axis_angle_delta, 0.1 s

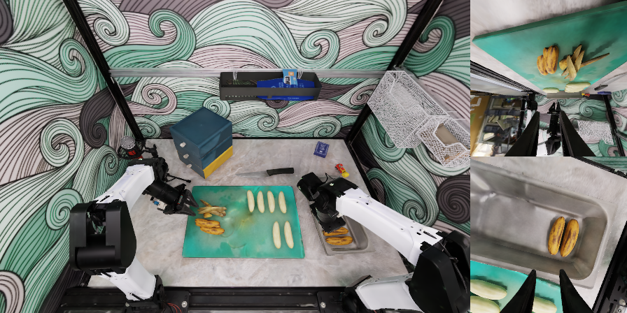R 233 -268 105, 12 -39 -92, -94 -33 2, 35. L 265 206 129, -12 -67 -73, 98 -18 -1, 28. Camera -58 58 799, 65 0 -76, 0 -100 0

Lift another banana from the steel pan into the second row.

right position: -0.1 -3.2 0.5; rotation: -0.12 -0.12 -0.98 8.1; gripper: 3.4
left position: 0.0 0.0 0.0; gripper: 2.9
